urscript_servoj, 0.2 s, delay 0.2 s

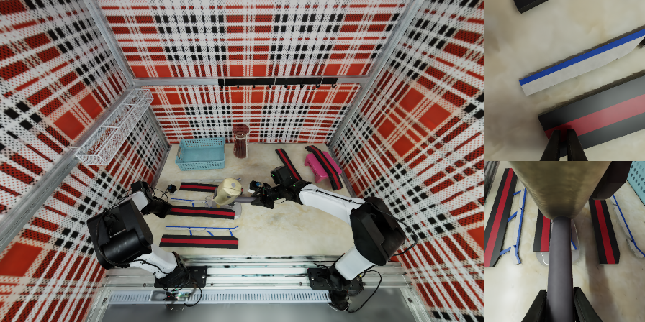R joints 34 99 61 -16 -39 -40, 286 11 113, 3 78 -62, 100 -6 -2, 24. L joints 34 96 50 -35 14 60, 276 440 20, 27 -11 -96, -45 -89 -2, 6. Camera -43 58 798, 64 1 -77, 1 -100 0
servoj([0.5869, 1.7247, 1.0586, -0.2818, -0.6845, -0.7050]) # right
rq_move(185) # right
servoj([0.5918, 1.6746, 0.8778, -0.6025, 0.2521, 1.0455]) # left
rq_move(238) # left

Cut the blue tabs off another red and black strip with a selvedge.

servoj([0.7492, 1.8765, 1.2496, -0.1793, -0.4958, -0.5500]) # right
rq_move(255) # right
servoj([0.5915, 1.6987, 0.8402, -0.5906, 0.2441, 1.0552]) # left
rq_move(240) # left
